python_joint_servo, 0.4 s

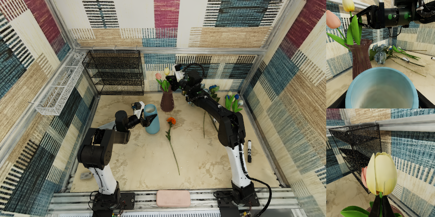R joints 23 132 118 11 -26 2, 600 25 285, 66 75 -8, 75 -66 -7, 5. L joints -7 104 42 63 48 -1, 423 126 189, 57 -82 0, -82 -57 2, 77. Camera -115 65 884, 62 -1 -78, -2 -100 0
right.servo_j([0.405, 2.312, 2.055, 0.194, -0.455, 0.029])
right.gripper.move(0.005)
left.servo_j([-0.124, 1.816, 0.740, 1.096, 0.845, -0.010])
left.gripper.move(0.077)

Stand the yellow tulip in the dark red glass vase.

right.servo_j([0.408, 2.346, 2.078, 0.175, -0.441, 0.013])
right.gripper.move(0.000)
left.gripper.move(0.035)
